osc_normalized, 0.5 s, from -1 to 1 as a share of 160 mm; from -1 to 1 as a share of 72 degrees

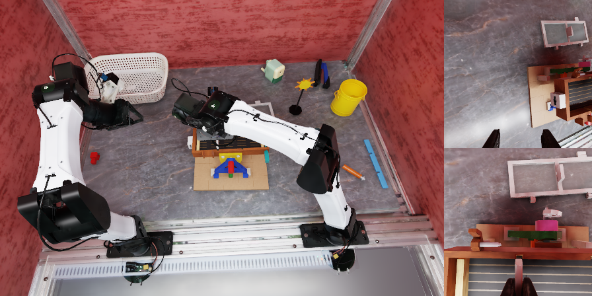R 301 46 177, 50 -6 -86, -3 -100 6, 5. L 308 284 242, 37 -45 -81, -13 -89 44, 35. Camera -133 34 831, 49 0 -87, -5 -100 -2

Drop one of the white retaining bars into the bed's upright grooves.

[0.003, -0.001, -0.026, -0.014, -0.001, -0.004, 1.00, 0.000, 0.000, 0.000, 0.000, 0.000, 0.000, 0.18]
